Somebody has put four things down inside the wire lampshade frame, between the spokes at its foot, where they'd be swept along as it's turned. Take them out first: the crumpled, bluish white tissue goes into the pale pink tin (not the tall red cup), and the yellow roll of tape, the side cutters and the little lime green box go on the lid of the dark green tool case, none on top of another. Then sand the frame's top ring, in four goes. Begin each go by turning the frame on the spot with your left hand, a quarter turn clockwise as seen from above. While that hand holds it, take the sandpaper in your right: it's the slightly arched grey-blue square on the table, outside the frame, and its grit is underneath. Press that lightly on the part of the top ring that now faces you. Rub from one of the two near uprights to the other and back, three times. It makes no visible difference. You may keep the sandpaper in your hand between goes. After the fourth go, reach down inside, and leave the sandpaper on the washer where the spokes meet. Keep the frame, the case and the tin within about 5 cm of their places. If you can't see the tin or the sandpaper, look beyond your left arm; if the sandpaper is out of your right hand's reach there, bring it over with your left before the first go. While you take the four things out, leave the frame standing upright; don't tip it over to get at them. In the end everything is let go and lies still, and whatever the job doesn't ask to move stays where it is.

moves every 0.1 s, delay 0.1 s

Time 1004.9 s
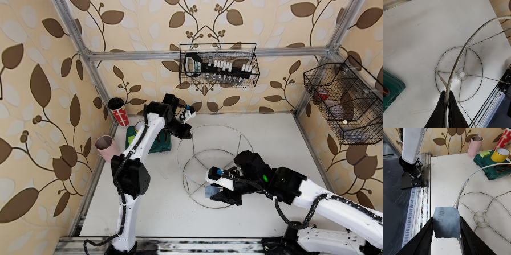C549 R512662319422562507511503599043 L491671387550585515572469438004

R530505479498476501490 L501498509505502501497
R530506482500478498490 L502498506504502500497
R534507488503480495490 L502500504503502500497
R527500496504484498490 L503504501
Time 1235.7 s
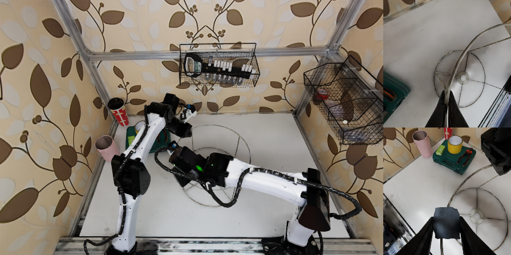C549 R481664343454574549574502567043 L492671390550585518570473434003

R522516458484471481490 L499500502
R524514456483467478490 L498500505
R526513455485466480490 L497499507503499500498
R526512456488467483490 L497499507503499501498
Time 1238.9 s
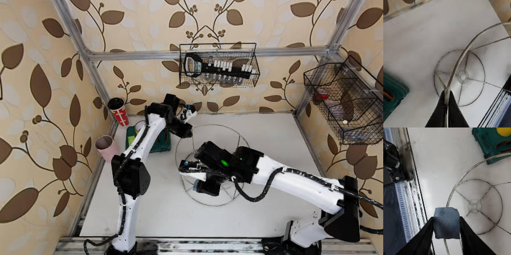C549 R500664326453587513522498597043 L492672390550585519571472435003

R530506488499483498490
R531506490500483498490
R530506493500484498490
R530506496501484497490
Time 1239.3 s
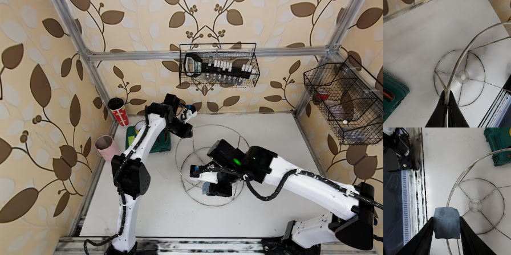C549 R508665323450587505507498600043 L492672390550585519571473435003

R530505498502484497490
R530505500503485497490
R529505502504485499490
R529505503504485500490
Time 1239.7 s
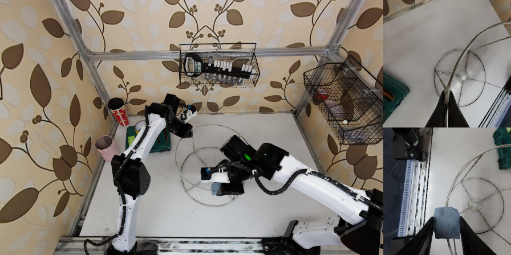C549 R516665323449586498492497600043 L492672390550585519571473435003

R528504506504485502490
R527504508504485503490
R524504510504487505490
R520503510504489505490
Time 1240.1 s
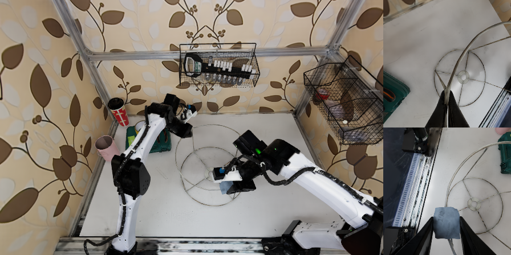C549 R524665325445583492480496598043 L492671390550585519571473435003

R516503510505491505490
R513503510505493504490
R510502512505495503490
R509502513505496501490
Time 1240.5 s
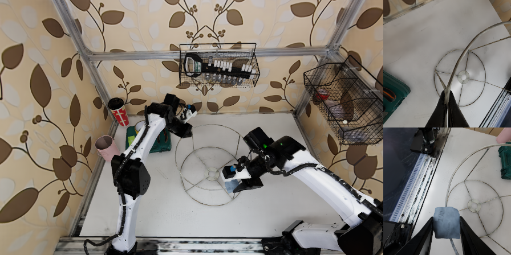C549 R529666326440579487472495596043 L492672390550585519571473435003

R508502515505497500490
R506502516505498501490
R506502517506499500490
R505503517506501498490
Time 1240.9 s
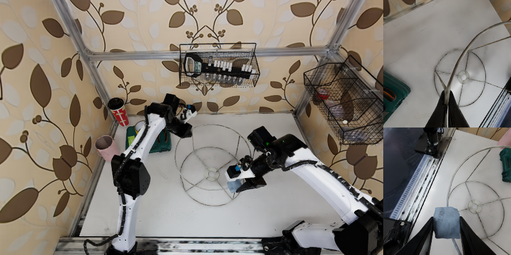C549 R531666326438577483468495595043 L492672390550585519571474434003

R504503517506503497490
R503503517506503497490
R503503517505504497490
R503503517505504497490
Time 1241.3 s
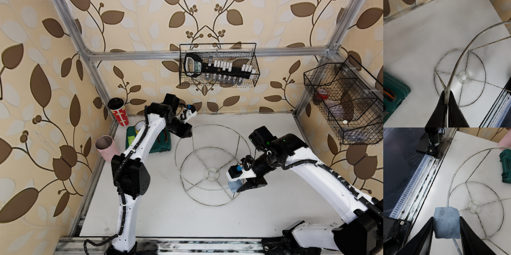C549 R531665326437576483467495594043 L491672390550585519571474434003

R503503517505504497490
R502503517506503497490
R502503515506503497490
R501503514505502497490
R501502512505502498490 L502499499
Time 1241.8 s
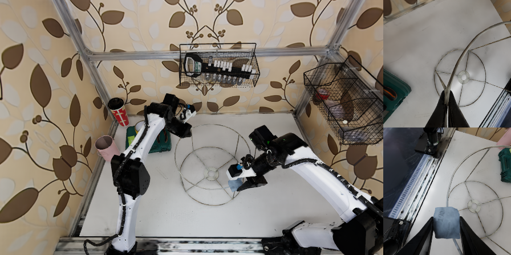C549 R532666327438576483468495595043 L491672390549585520572474435003

R501502511504502498490 L503499498
R501502510504502498490 L503499498
R501502510504502498490 L503500498
R501502510504502498490 L503500498
R501502510504502498490 L503500498
R501502510504502498490 L502500498
R501502509504502498490 L501501498
R501502509504502498490 L501501498
R501502509504502498490 L501501498
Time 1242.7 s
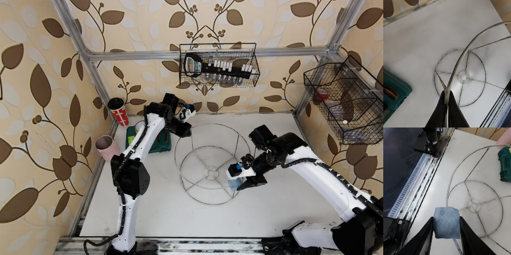C549 R532666328438577484469494595043 L491671391549585521572474436003

R501502509504502498490 L501501498
R501502508504501498490 L501501498
R501502508504501498490 L501501498
R501502508503501498490 L501501498
R501502508504501498490
R501502508504501498490
R501502508504501498490 L501501498
R501502508504501498490 L501501499
R488498503500508502490
R474495499496515505490
R467496499496522508490
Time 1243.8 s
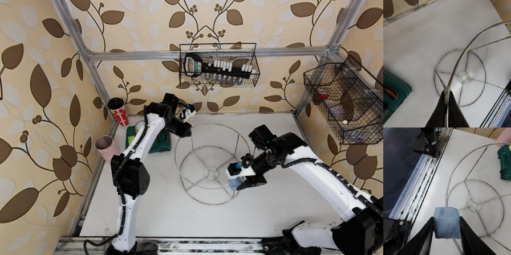C549 R531666328438577485473496596043 L491671391549585521571474435003

R464496501496525510490 L501501499
R464496503497526510490 L502502500498497500498
R462496503497524509490 L503502501498495500498
R459494503498521509490 L503502502498495499498
